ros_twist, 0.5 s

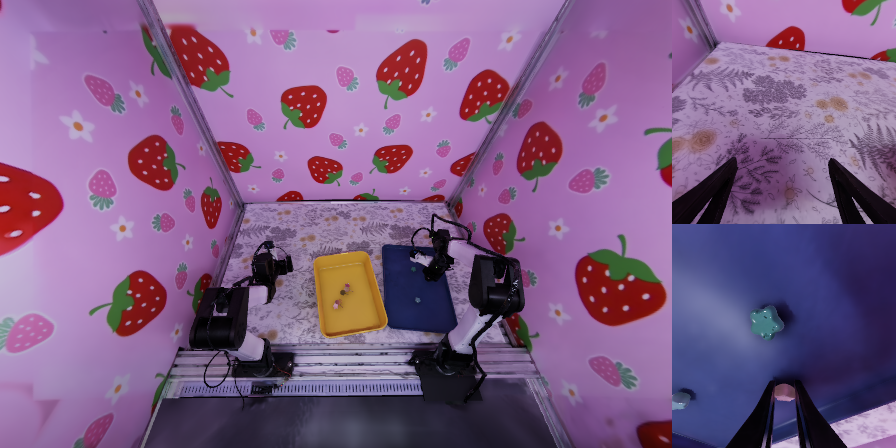R 310 -339 18, 0 1 -100, 69 -72 -1, 21. L 383 305 64, 86 1 -51, 5 -100 7, 93. Camera -105 60 889, 63 0 -78, -1 -100 0

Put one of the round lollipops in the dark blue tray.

right_twist: {linear: {x: -0.001, y: -0.002, z: 0.017}, angular: {x: 0.02, y: 0.00, z: 0.00}}
right_gripper: {position: 0.032}
left_twist: {linear: {x: 0.000, y: 0.000, z: 0.000}, angular: {x: 0.00, y: 0.00, z: 0.00}}
left_gripper: {position: 0.093}
